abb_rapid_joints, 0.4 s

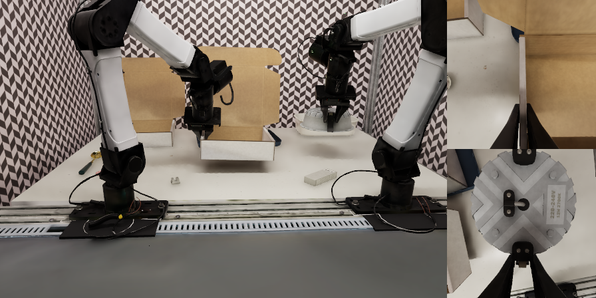R joints 21 72 61 -61 12 31, 260 -240 146, 35 -8 -93, -20 -98 1, 24. L joints -43 84 53 -35 -22 -36, 285 129 89, 53 2 -85, -2 -100 -3, 8. Camera -633 101 340, 95 -3 -30, -4 -100 0
T_ROB_R: MoveAbsJ [21.1,72.0,61.3,-60.9,11.6,30.6], vmax, fine, tool0;
T_ROB_R: g_MoveTo 24.0;
T_ROB_L: MoveAbsJ [-42.7,83.6,52.9,-34.6,-22.1,-35.7], vmax, fine, tool0;
T_ROB_L: g_MoveTo 8.4;

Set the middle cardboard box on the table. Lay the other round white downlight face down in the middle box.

T_ROB_R: MoveAbsJ [21.2,72.2,61.3,-60.0,11.8,30.4], vmax, fine, tool0;
T_ROB_R: g_MoveTo 0.0;
T_ROB_L: MoveAbsJ [-44.9,88.5,46.8,-22.6,-25.5,-40.9], vmax, fine, tool0;
T_ROB_L: g_MoveTo 0.0;
